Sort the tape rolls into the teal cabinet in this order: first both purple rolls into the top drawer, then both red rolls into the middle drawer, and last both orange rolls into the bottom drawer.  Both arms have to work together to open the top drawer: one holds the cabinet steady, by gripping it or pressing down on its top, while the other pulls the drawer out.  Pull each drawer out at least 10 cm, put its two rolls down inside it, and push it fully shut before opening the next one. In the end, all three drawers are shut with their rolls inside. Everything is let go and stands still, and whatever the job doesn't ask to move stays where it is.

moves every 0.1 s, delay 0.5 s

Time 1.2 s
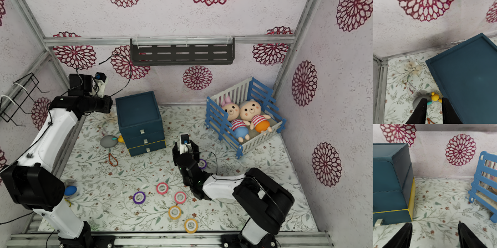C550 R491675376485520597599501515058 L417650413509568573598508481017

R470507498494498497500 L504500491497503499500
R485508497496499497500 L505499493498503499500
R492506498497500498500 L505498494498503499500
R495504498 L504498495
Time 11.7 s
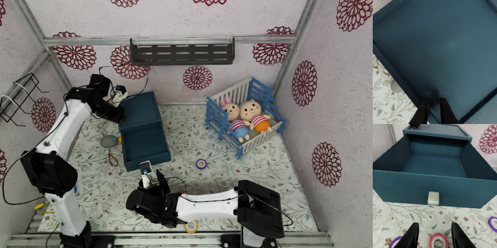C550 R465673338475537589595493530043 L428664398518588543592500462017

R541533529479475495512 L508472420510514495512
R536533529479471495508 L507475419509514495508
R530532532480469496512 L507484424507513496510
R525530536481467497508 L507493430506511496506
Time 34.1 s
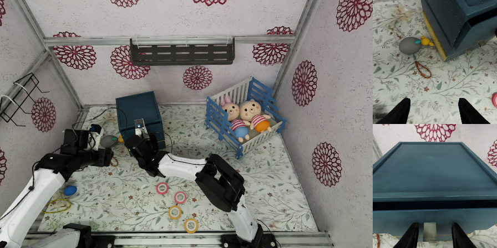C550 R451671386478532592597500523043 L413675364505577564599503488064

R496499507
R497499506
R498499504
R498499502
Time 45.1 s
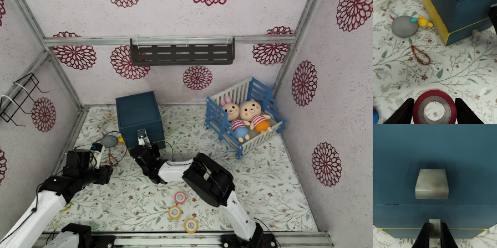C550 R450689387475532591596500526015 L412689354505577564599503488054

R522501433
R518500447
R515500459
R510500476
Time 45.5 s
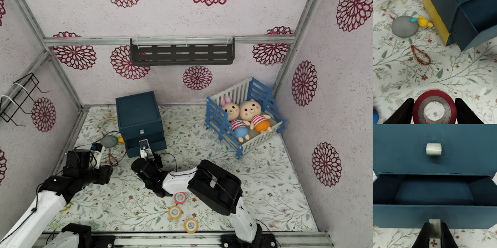C550 R455689371475532591596500527015 L412689354505577564599503488054

R508500485
R507500491
R507500491
R507500491
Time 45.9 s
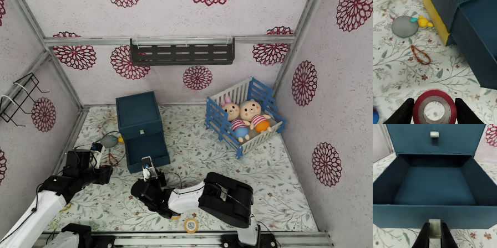C550 R460689353475532592597500526015 L412689354505577564599503488054

R507500492
R506499494
R504499498
R503500500
R503500500
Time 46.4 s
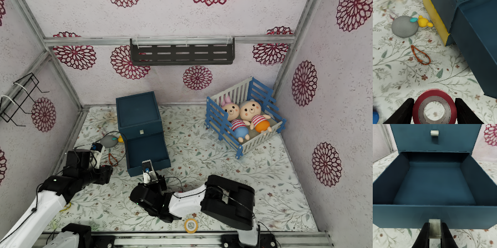C550 R460689350476532592597500526015 L412689354505577564599503488054

R502500501
R502500501
R502500502
R501499502
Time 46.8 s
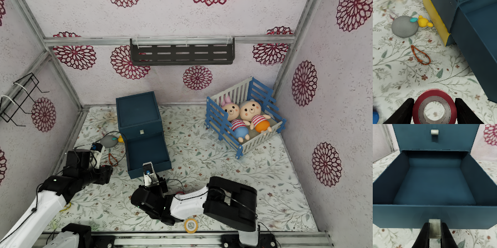C550 R461689348475532592597500526015 L412689354505577564599503488054

R501500501
R501500501
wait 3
R501500501500501500521 L505494501500504501490
R501500501500500500521 L509489503499508501490
R502496492500500500519 L522478507498519502490
R503492483501500502505 L533472509496528503490
R507493478499491498508 L547472511494536504490
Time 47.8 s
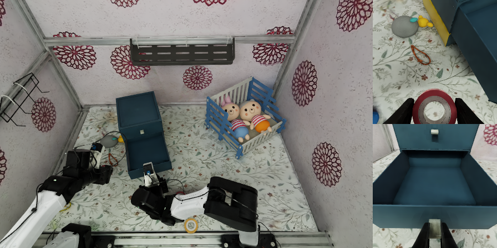C550 R461689348475532591596500526015 L412689354505577564599503488054

R509497475497481495506 L558476511493542505490
R513505481494471490509 L565489510491545505490
R509510486492462487507 L567499510491546506490
R506513488491457486509 L566509508491546506490
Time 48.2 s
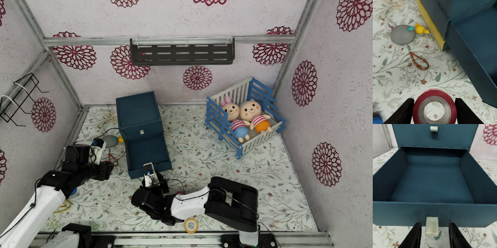C550 R463689347476533591597497526037 L415683358510577564598504480054

R503514487490453486506 L565513507491546505490
R500515481490450485509 L557514504492541504490
R500517477489448484507 L549513501493537504490
R503520473489446483509 L536511495494528503490
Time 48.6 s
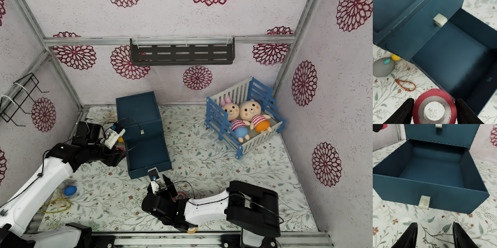C550 R470689341466539586591490541048 L433674367529580553583507444054

R506522471488445482506 L526508491494522502490
R507520469488445483509 L514507486494514501490
R506513470488445485506 L508506485494509501490
R507513470487445486509 L505507485494505500490
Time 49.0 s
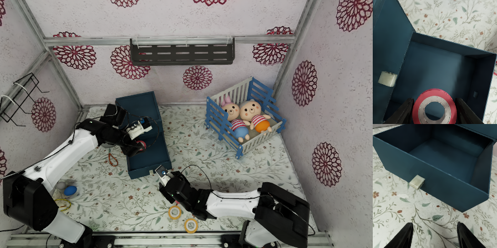C550 R477692342446553565569483570059 L454677375542584533552507415054

R512517469486446485506 L505506486494504500490
R514517469486452487507 L505506488495503500490
R515514470486457490505 L505506488495503500490
R512510473488467494500 L504505490496502500490
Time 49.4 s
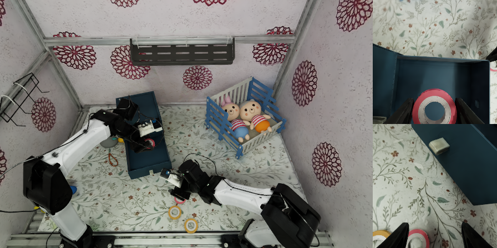C550 R483698340439572533530482594070 L462678376546586523535507406054

R508506478489474497500 L502505493496501500490
R503503482491483500500 L500504496
R498501487493490502500 L500503498
R496500490493494504500 L500502499
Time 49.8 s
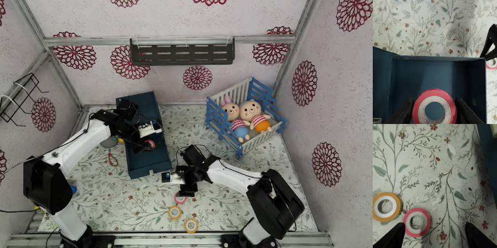C550 R487702337447584500485490598079 L462678375546586521532506406054

R494499493494497504500
R493499494494498505500
R492498495494498505500
R492498496495499504500
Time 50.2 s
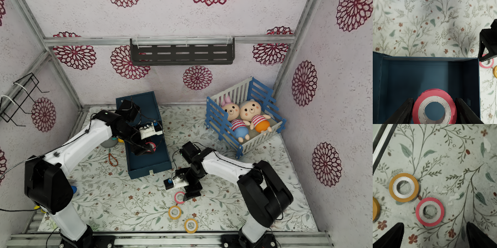C550 R490704333456588484462498592081 L463679373547587517531502405054

R494498497496499503500
R496498498498500502500
R498499499
hold
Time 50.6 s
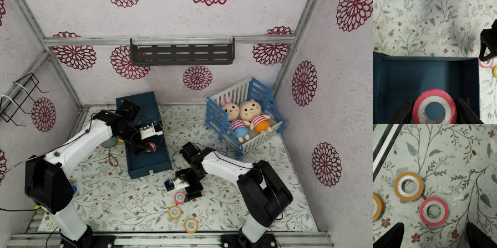C550 R491704332456588481459499591081 L463679373547587517531502405054

hold
hold
R500508500 L502508501
R500515500 L504515501501501499490
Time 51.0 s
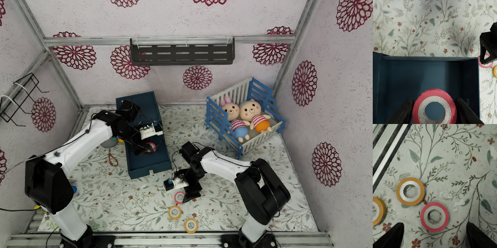C550 R489704331453586478458501591081 L463679373547587517531502405054

R500524500 L508525502
R502531498 L511531504
R502528498 L513532507
R500522500 L514533510502500498490
R499516501 L511526511502499498490
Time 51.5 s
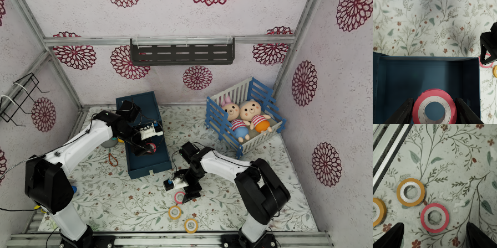C550 R489704331453585478458501591081 L464681372547587517531502405054

R500514501 L509519511503499498490
R501514499 L507512509503499498490
R502514498 L506510507503499498490
R502512497 L505507506
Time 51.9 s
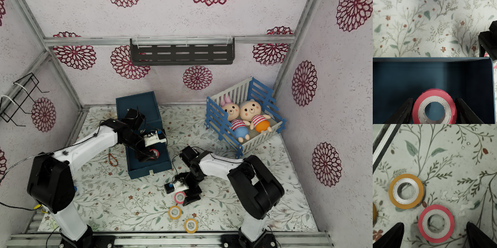C550 R489712331454586476458503591081 L466691371547587515529500404054

R503509497 L503505504
R502506498 L502503504
R503506497 L501502503
R503506497 L500502502500499500514
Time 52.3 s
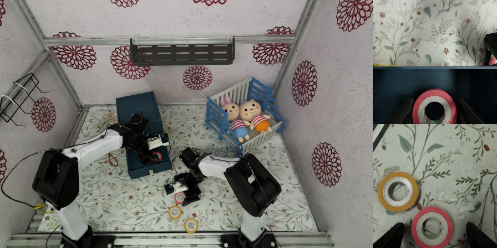C550 R489715332453585478458501591081 L468698372548587516529501404054

R503506497 L500503502500499501510
R504506497499501499463 L497494500499500501507
R504505497499500499463 L494484499
R504505498500500498479 L489464498
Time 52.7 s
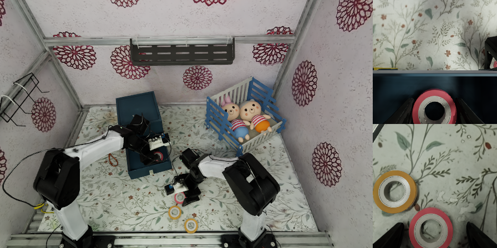C550 R489716332452585478458500591081 L469699373548586517529502404054

R504506498500500497492 L485446499
R505496498500500497492 L479437496502499499500
R505486499500500497492 L471435492502497499500
R503463501500503497490 L455452486503486498500
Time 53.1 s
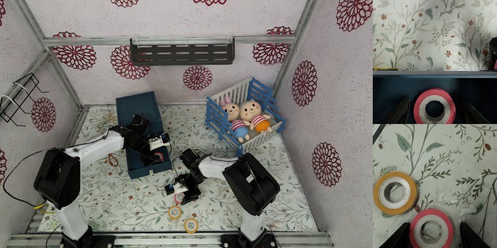C550 R488716332451584478458500591058 L469699373548586516530502405064

R500440504500505497490 L444469483503476497500
R489417516502513499490 L433484481503465497500
R483408522502520499490 L429489487505458497500
R480412524499526497490 L429493493508455497500
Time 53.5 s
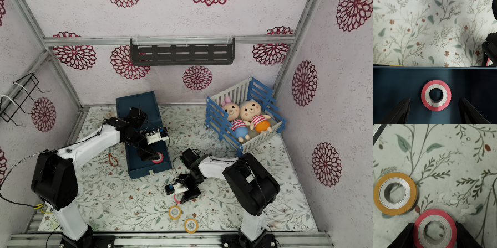C550 R488716332451584478458500591052 L467688374548586517531502405064

R479418524497529495490 L428495494509453497500
R470435534496531495490 L432504490509453497500
R462452544496532494490 L436511487509453497500
R455481554495532494490 L449517485509458498500
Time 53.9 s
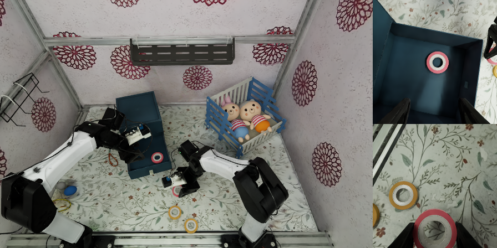C550 R486700335450585482465499594052 L449680367545585528552501414064

R452499558496532494490 L460518486509462498500
R458506552498529495490 L472511493508470499500
R462505547500526497490 L479506498508475500500
R472499535502521499490 L485497505507483501500
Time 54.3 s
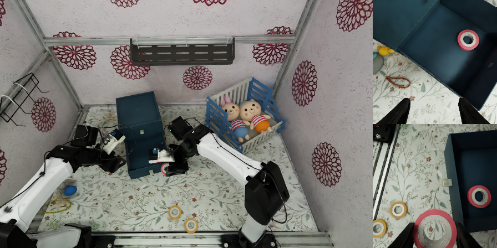C550 R475673347446584496489498599052 L427682361530582549584502446064

R480494527503516500490 L490494507506489501500
R489491515503511500490 L491491508506493501500
R494489509503506500490 L492492506505495502500
R497489504503504500490 L493493505505496502500
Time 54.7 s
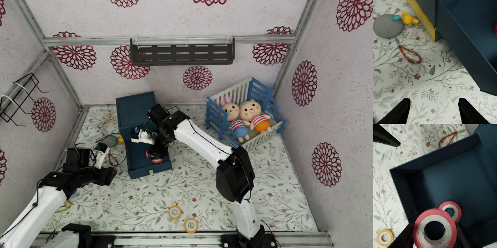C550 R459675364452588505517503599052 L415691353514580558597501476064

R497490504503502501490 L493493505504496502500
R496491503504501501490 L494494504504497502500
R496491503504501501490 L496495503502498502500
R496491503504501501490 L497497502
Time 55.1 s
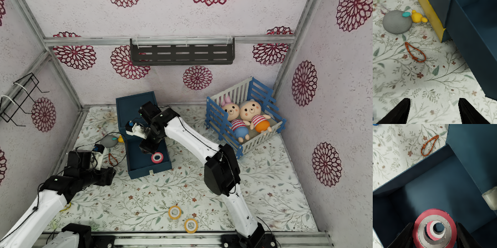C550 R454677372455588512531503595052 L414691353509579561599500485064

R496492503503500502490 L499498501
R498494503
R499497502
R499497502
